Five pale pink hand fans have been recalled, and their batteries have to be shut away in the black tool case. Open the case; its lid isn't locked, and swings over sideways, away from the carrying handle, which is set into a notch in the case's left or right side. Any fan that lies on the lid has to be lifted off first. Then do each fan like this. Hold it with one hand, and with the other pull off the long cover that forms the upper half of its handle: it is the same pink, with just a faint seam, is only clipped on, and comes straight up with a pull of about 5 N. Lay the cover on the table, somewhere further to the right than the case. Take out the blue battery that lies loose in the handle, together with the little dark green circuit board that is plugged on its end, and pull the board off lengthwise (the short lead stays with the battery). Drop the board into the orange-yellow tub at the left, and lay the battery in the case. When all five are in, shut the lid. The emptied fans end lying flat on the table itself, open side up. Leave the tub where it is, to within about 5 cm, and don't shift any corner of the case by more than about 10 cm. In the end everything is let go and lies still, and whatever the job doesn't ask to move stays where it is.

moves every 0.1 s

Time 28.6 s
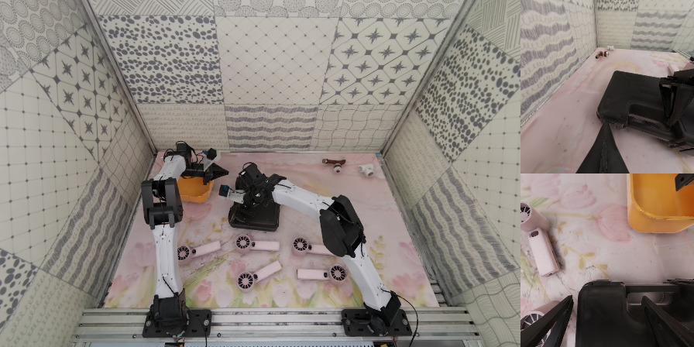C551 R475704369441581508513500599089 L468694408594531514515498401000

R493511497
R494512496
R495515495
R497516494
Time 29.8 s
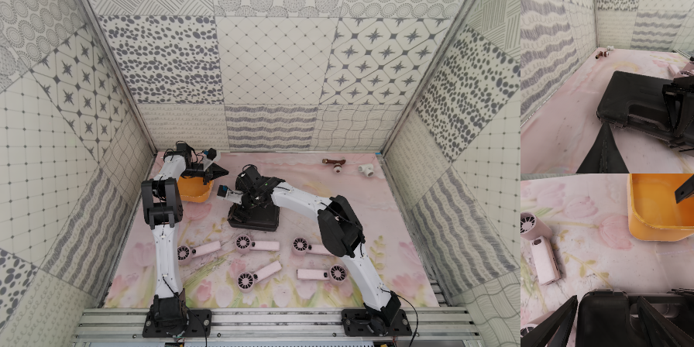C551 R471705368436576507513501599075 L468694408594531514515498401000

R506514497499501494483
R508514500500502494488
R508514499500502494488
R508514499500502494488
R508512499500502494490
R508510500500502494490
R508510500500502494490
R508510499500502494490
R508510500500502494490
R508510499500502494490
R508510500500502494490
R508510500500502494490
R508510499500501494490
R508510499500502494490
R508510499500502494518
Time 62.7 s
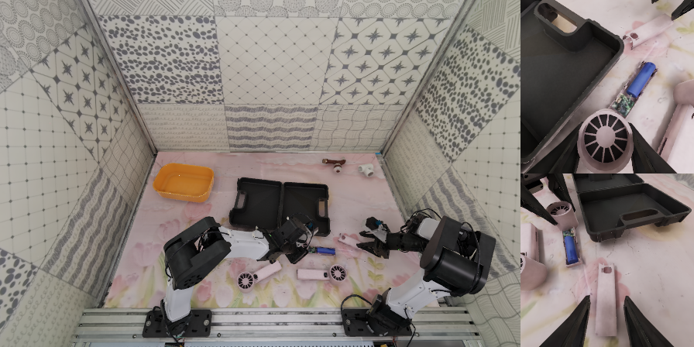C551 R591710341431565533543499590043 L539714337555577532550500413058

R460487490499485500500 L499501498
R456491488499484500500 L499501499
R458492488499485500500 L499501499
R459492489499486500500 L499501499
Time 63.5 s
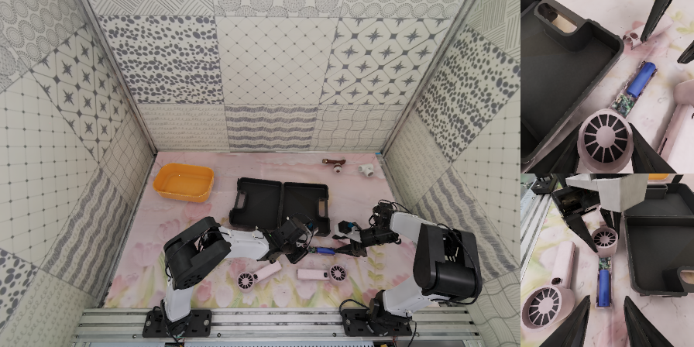C551 R565707335424564506510502599043 L539714337555577532550500413058

R478510499 L499501499
R484513505503502499500
R491510509504503499500 L499501499
R494510510504502500500 L499501499
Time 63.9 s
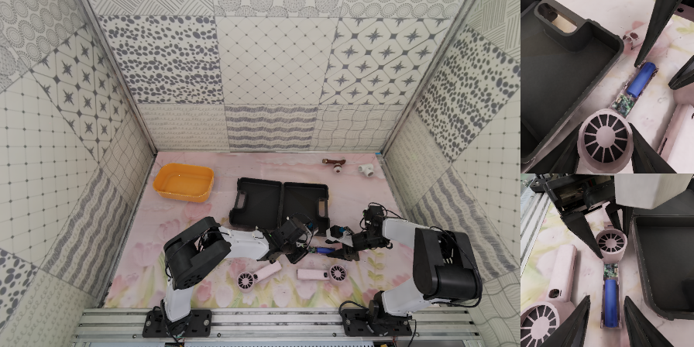C551 R560711333424565506510503599043 L539714337555577532550500413058

R495511509504502500500 L499501499
R495512507 L499501499
R495510505
R496509506
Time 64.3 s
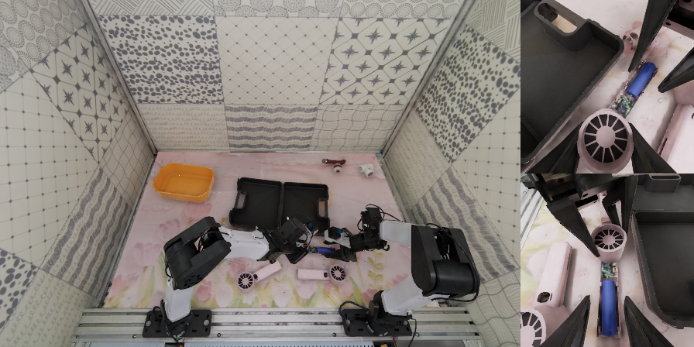C551 R559714334424565507511502599043 L539714337555577532550500413058

R496508506
R496509505
R496508504
R497506504
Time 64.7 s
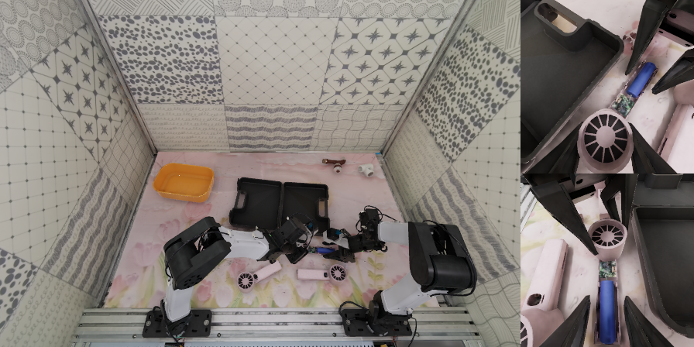C551 R559717334424565508511502599043 L539714337555577532550500413058

R497503504
R497501504
R497500503
R497500502
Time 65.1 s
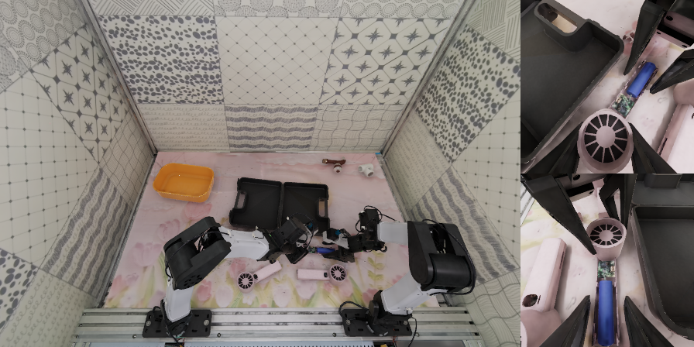C551 R559717335424565508511501599043 L539714337555577532550500413058

R497500502
R498500501
hold
hold
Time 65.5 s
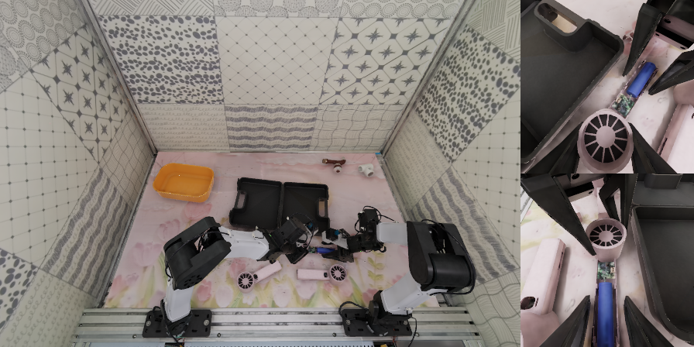C551 R558718335424565509511500599043 L539714337555577532550500413058

hold
hold
hold
hold
R500499500500499500464
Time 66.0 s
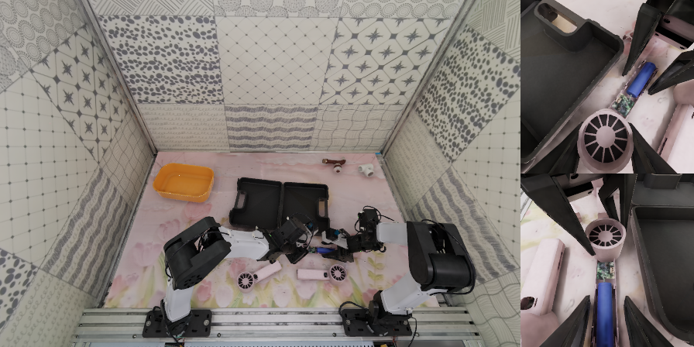C551 R558718335424565509512500599034 L539714337555577532550500413058

R500499500500499500464
R500499500500500500482
R500499502501500500489
R500499502501500500489
R500499502501500499489
R500495502
R500492502
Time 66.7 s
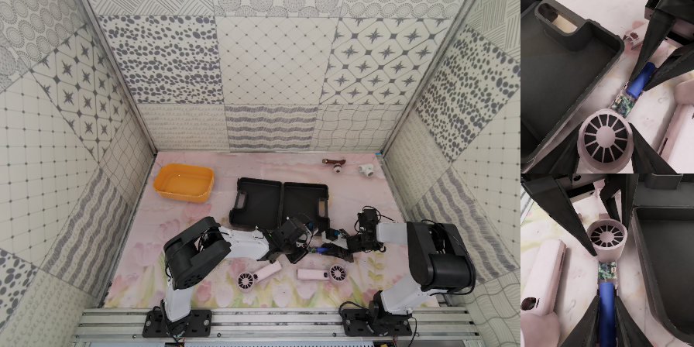C551 R558717335424565508511500599019 L539714337555577532550500413058

R501483502
R501476501
R502469501
R503466499
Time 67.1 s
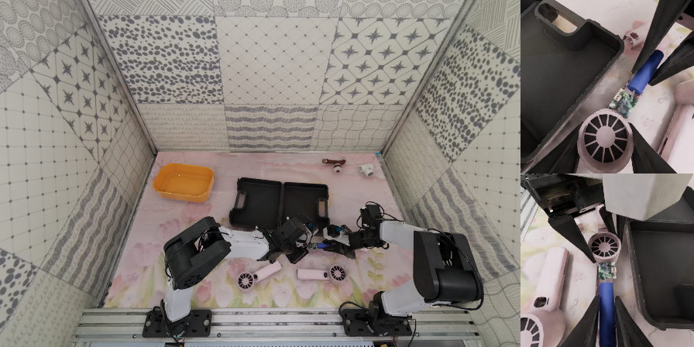C551 R558709336424564510511497599019 L539714337555577532550500413058

R505466497497500500490
R508466495496500500490
R503476495496500500490 L500500499500500500521
R498485496496500500490 L500499500500500500521
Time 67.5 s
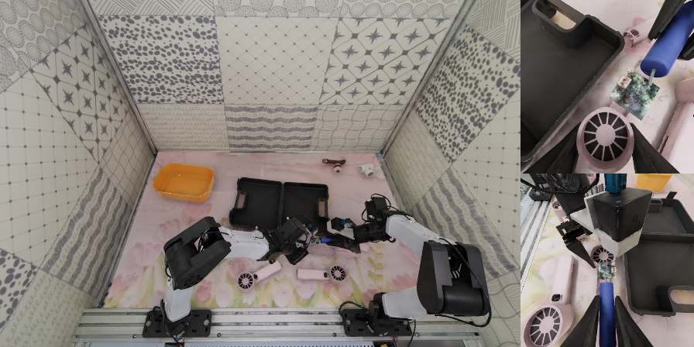C551 R559700336424564510511497599019 L537716336552580530550500413069

R492493497496500500490 L497487498500500499516
R489494501 L506463504503499494500
R489493504 L507445504505499491500
R490493508500502501490 L506432504506499490500
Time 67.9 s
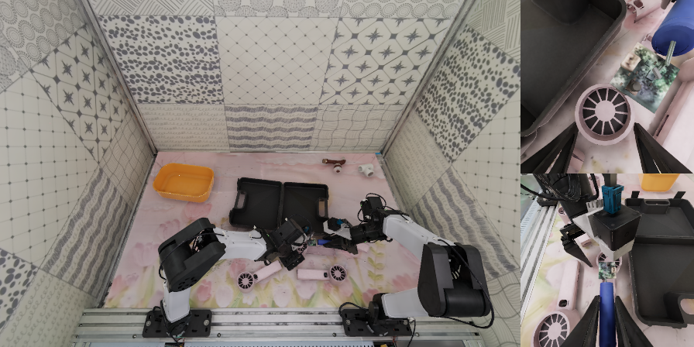C551 R555700335424564506509502600019 L532714333547584527549500413077

R493493509 L509436506506499489500
R492493510502502501490 L502448512506504486500
R490492510 L495460517506510483500
R488491511 L486466520506515480500
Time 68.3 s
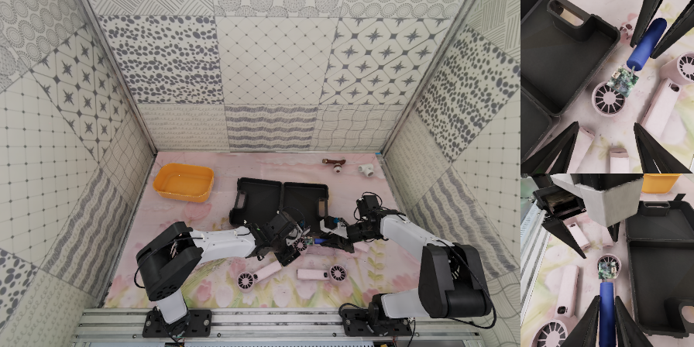C551 R552699335423564505509502600019 L526706334552582525546498411077

R488491512503502501490 L486465522508518476500
R488491513503502501490 L493459520510522473500
R488491513503502501490 L497455518511524471500
R488490513503502500490 L497454518512525471500
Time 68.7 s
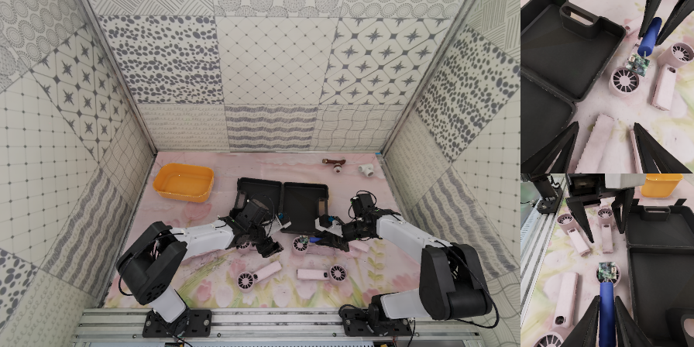C551 R548698336423563505509503600019 L515704339566574515533490406077

R488490514503502500490 L495454517513526472500
R488491514503502500490 L493455515513527472500
R488492515503503500490 L490457513513527473500
R488493515503503500490 L488460512513527474473
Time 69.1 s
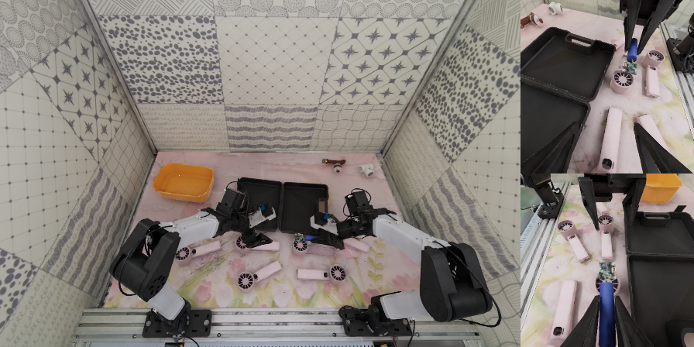C551 R544696337422562504508503600019 L507698344581559504513489401071

R489493515503503500490 L486462513512527475473
R489493516503503499490 L494468508511521480485
R489493516503503499490 L502474502509515484500
R488494516503502499490 L508478498508510488500
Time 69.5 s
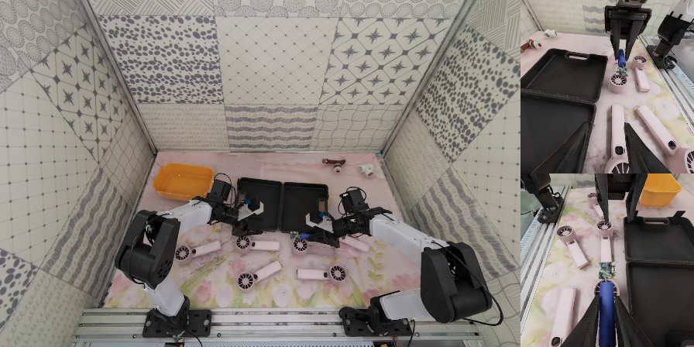C551 R540694338421561505508503600019 L502694346588548493496492400051

R488495516503502499490 L510481501507507491500
R488496516502503499490 L509483504506504492500
R488496516502503499490 L509483506506503493500
R488496516502503499490 L508485507506502494500
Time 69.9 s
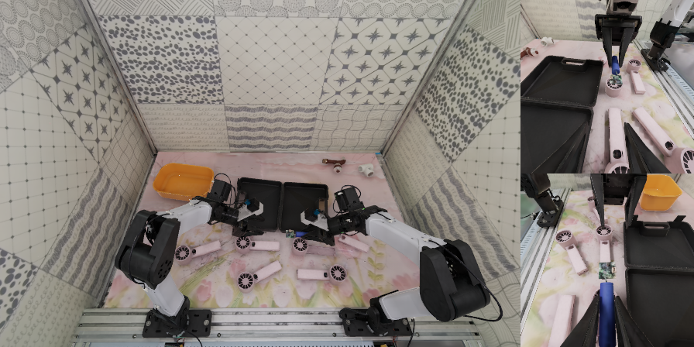C551 R536693339421561504507503600019 L504691345589544491492494400051

R487496516503503500490 L506488507505502496500
R487496516503503500490 L504493505504501498500
R487496517503503500490 L501498503
R487496518503503499490
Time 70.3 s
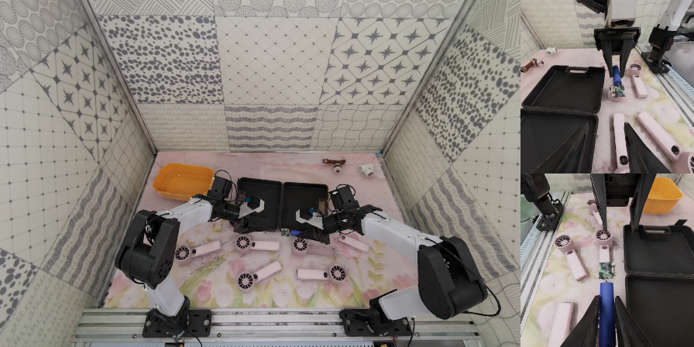C551 R532693340420561504507504600019 L505688347591541491491499400051

R486495518503503500490 L499502500
R486494518504503500490 L499502500
R486495517504503500490 L499502500
R491496517504503500490 L499502500
